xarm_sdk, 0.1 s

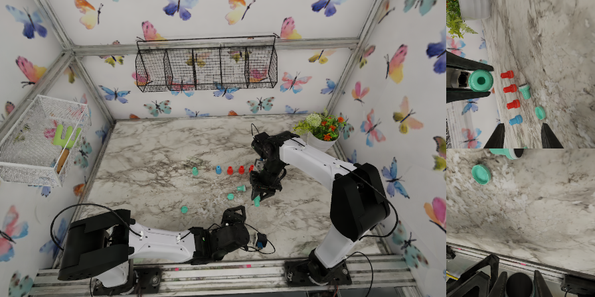R 223 -128 117, -26 29 -92, -9 -96 -28, 25. L 175 -67 95, 75 -46 -48, -44 20 -88, 38. Camera -101 -6 808, 62 -1 -78, -4 -100 -1
right.set_servo_cartesian([222.9, -128.2, 117.3, -163.2, 16.0, -0.7])
right.set_gripper_position(228)
left.set_servo_cartesian([174.6, -66.5, 95.2, -118.7, -3.3, -120.1])
left.set_gripper_position(343)

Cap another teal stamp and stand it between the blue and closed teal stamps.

right.set_servo_cartesian([222.8, -128.3, 117.5, -163.2, 16.1, -0.7])
right.set_gripper_position(0)
left.set_servo_cartesian([169.3, -83.7, 119.9, -110.4, 0.2, -120.6])
left.set_gripper_position(340)
